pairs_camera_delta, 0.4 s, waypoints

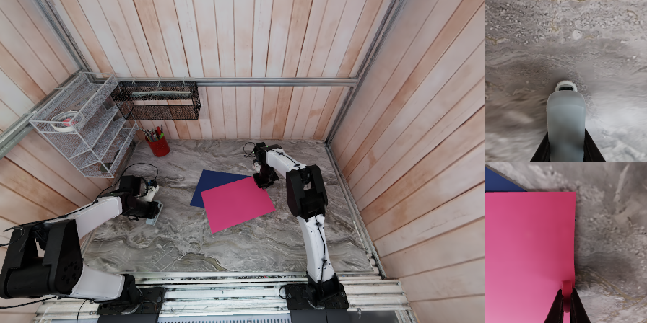R 104 123 910, 0 65 76, 94 -26 22, 8. L -381 213 812, 5 36 93, 99 10 -9, 28. Camera 800, 0 -64 -77

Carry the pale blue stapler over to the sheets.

R: position x=-5 y=-5 z=-12 rotation rx=+0.0 ry=+3.5 rz=+4.1 grip=-8 | L: position x=+46 y=-14 z=-35 rotation rx=+0.5 ry=-0.3 rz=+0.5 grip=-28
